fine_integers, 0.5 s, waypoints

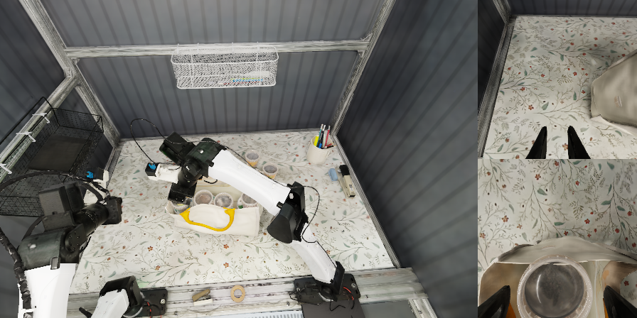R 282 150 223, 17 46 -87, 98 -17 10, 85. L 225 322 262, 75 0 -66, 0 -100 0, 21. Camera -115 -22 825, 64 -4 -76, -7 -100 -1
28205,15009,22309,-21333,-18461,-6539,8508,22526,32192,26167,28602,43,12973,2106

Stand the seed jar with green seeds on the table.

28266,15643,20329,-21403,-18716,-6310,8506,22517,32194,26148,28625,72,12957,2136
